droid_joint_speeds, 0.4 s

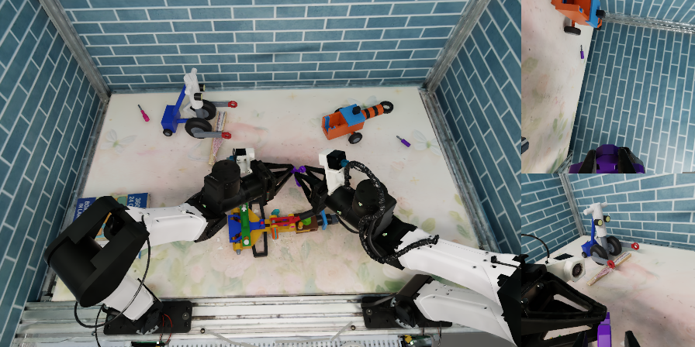R joints 38 67 20 39 -3 10, 282 -69 189, 74 66 -14, 63 -75 -18, 27. L joints -42 92 37 47 18 -95, 300 -35 174, 50 -85 -16, 20 -6 98, 17. Camera -100 31 833, 51 0 -86, -2 -100 -1

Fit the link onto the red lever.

[-0.02, 0.02, 0.00, 0.01, -0.04, 0.00, 0.72, 0.00, 0.00, 0.00, 0.00, 0.00, 0.00, 0.98]
